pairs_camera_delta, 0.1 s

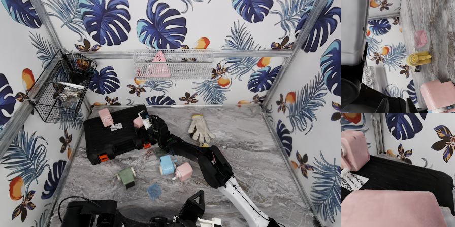R -164 52 987, -71 -37 60, 69 -54 48, 92. L 113 310 691, 53 -51 68, -20 71 68, 20. Camera 872, 0 -67 -74

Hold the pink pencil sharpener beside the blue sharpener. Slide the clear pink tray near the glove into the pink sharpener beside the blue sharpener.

R: position x=+5 y=-16 z=-26 rotation rx=+2.2 ry=-2.6 rz=+1.8 grip=+1 | L: position x=+0 y=+0 z=+0 rotation rx=+0.0 ry=-0.1 rz=+0.0 grip=-1
